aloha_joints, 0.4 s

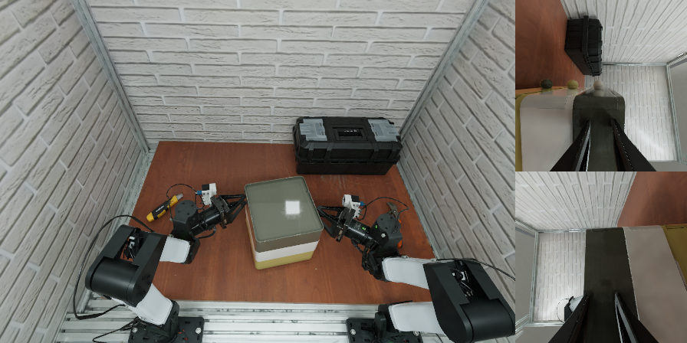R joints 9 78 14 63 -49 90, 288 -136 190, 54 84 -1, -2 -1 -100, 31. L joints -14 91 23 67 42 -90, 331 108 185, 56 -83 -2, 3 -1 100, 30. Camera -122 59 880, 64 0 -77, 1 -100 1
[-0.240, 1.588, 0.395, 1.167, 0.725, -1.568, 0.33, 0.152, 1.364, 0.241, 1.106, -0.862, 1.564, 0.34]

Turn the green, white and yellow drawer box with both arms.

[-0.210, 1.763, 0.615, 1.116, 0.885, -1.565, 0.33, 0.358, 1.169, 0.133, 1.019, -0.604, 1.573, 0.33]
